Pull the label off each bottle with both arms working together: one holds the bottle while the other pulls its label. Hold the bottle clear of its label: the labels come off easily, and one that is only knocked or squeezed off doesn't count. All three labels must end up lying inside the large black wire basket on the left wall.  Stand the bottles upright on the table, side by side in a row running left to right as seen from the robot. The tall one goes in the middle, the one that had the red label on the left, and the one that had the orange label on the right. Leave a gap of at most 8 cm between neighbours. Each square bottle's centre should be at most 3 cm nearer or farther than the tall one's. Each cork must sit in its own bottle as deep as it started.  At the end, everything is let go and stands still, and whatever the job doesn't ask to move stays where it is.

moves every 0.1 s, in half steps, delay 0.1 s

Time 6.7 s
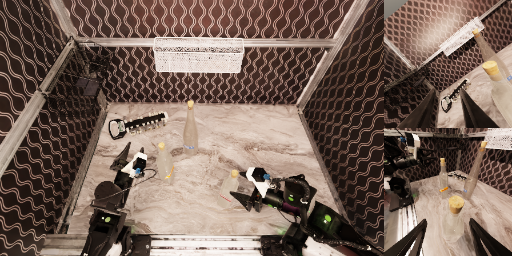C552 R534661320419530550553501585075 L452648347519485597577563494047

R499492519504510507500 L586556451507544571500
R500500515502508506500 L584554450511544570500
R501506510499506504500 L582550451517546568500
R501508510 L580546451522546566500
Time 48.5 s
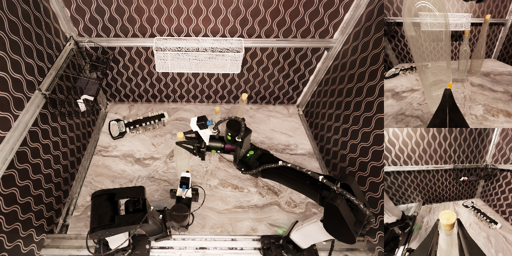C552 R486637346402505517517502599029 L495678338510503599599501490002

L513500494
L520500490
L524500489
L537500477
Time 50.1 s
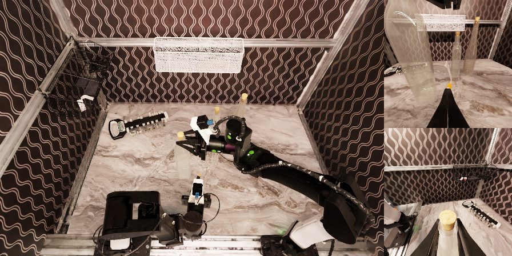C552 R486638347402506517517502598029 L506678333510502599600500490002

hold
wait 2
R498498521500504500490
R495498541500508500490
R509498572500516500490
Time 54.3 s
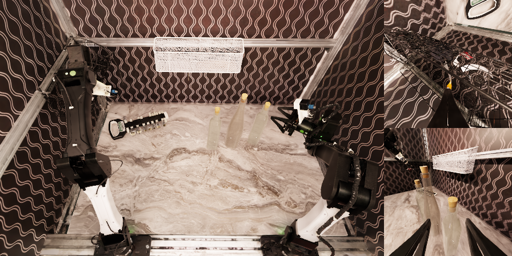C552 R583656394421503561561500579062 L392627398444562555487559420002

R536500449492492502500 L494496500503500497521
R515506463493492504500 L493496498503498497515
R501510475491492505500 L493498498
R495508483491494505500 L496486493506496500500
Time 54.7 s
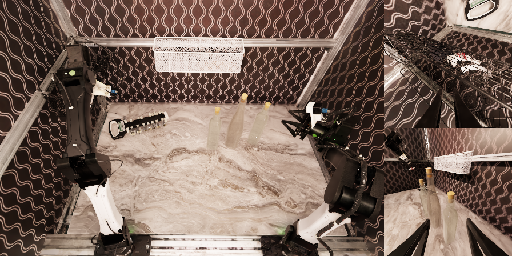C552 R592654387421504561561499579064 L392627398446563555487559420022

R496506486493496504500 L501474487509494504500
R497504488495498504500 L508450475519492507500
R497502490495498504500 L512424461528490513500
R498502492 L519404447539490512506
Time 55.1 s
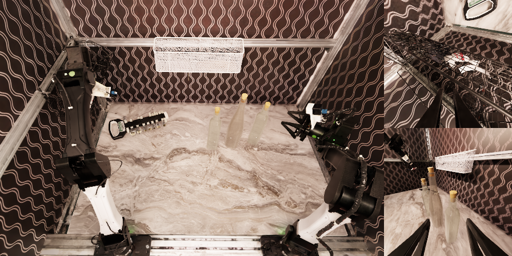C552 R591655386420504559559500581064 L392629397445563554488558420022

R498500494 L528394445548494508506
L540410448553502498512
L544430450555506489509
L559446451556516476517
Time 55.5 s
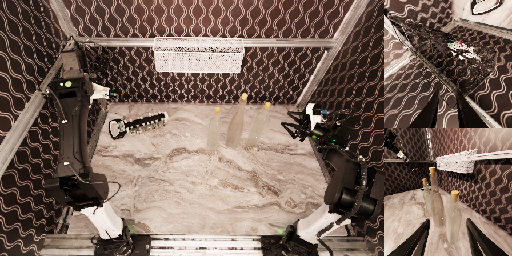C552 R591655385419504558558501581064 L396619387442553562487570429033

L572448453561526467513
L575450455560530461516
L572450460555530458509
L557452472546524463509
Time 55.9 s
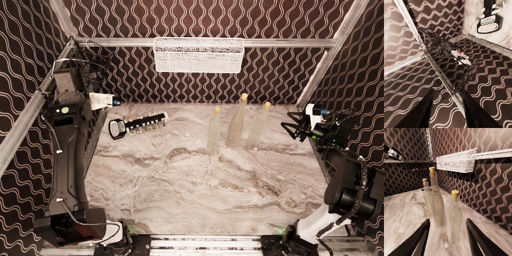C552 R591655385419504558558502581064 L404617378455546576491582444052

L547464483535522470505
L534476495525516479500
L521484500517510485500
L513482503514504490500
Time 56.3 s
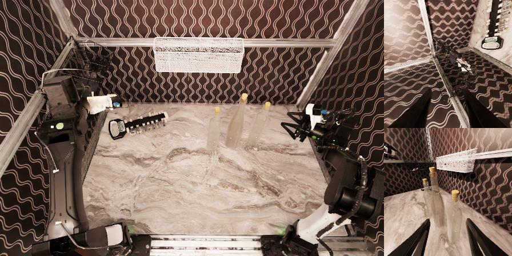C552 R591655385419504558558503581064 L411613374470539587499591459060

L508482500511502495500
L506484498511500495500
L506484498510500497500
L503486497508500498500
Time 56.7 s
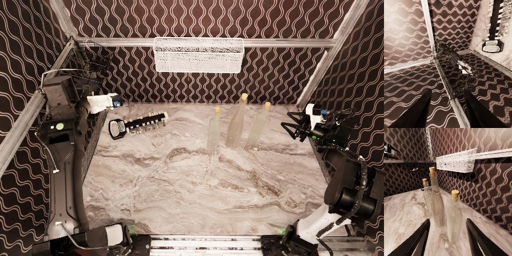C552 R591655385419504558558503581064 L412613374472538588501592461060

L503488497506500498500
L504492499
L502498499
hold
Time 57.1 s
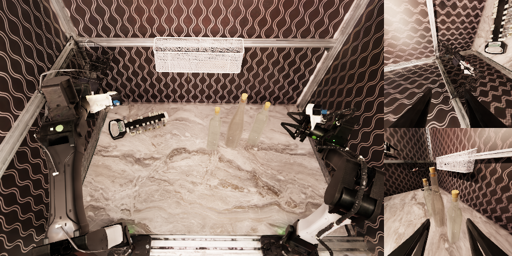C552 R591655385419504558558503581064 L412611374472535589502593464060

hold
hold
hold
hold
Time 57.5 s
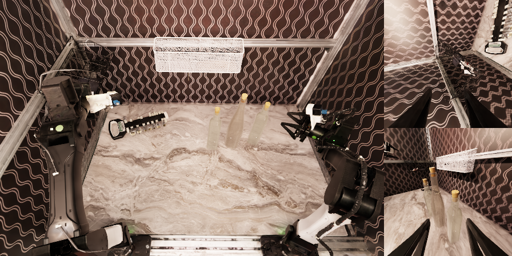C552 R591655385419504558558503581064 L412611374472535590502593464060

hold
hold
hold
hold
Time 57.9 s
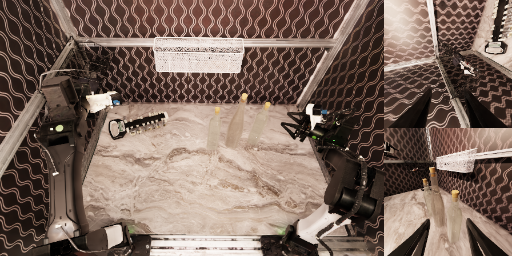C552 R591655385419504558558503581064 L412611374472535590502593464060

hold
hold
hold
hold
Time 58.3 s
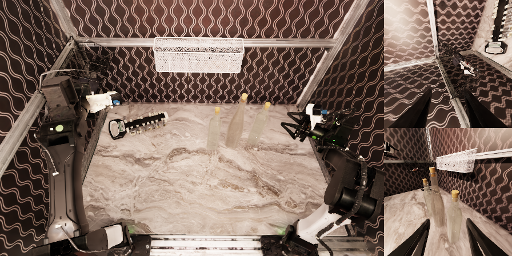C552 R591655385419504558558503581064 L412611374472535590502593464060

done
